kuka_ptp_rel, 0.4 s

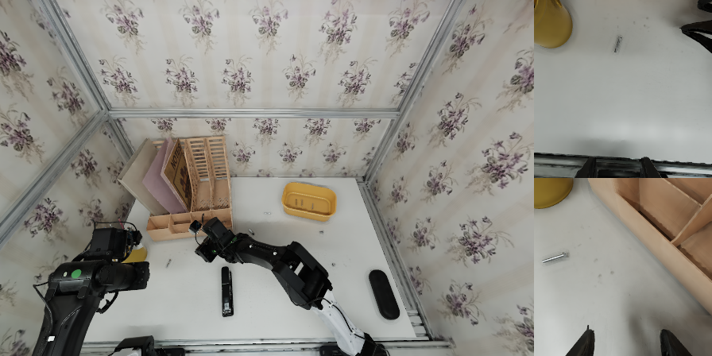R joints 51 136 99 -7 -11 0, 347 202 52, 29 68 -68, 87 -48 -12, 44. L joints 4 56 64 -79 0 0, 181 314 211, 33 3 -94, 7 -100 -1, 28. Camera -63 -26 883, 68 -3 -73, -2 -100 2

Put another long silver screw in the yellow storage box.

R: PTP_REL {A1 4.12, A2 7.23, A3 8.14, A4 2.29, A5 0.10, A6 -2.36}
L: GRIP(27.6)
